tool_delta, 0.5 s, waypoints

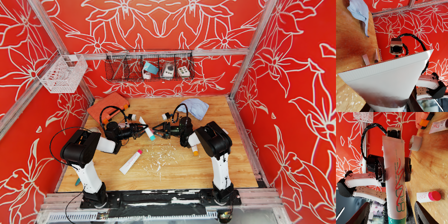R -95 724 460, -100 -2 -2, -2 98 18, 65. L -147 726 484, 95 1 31, 6 -98 -16, 37. Camera 888, -2 77 64, 100 3 0

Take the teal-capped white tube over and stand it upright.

R509536406446506511501 L512490441517519547463
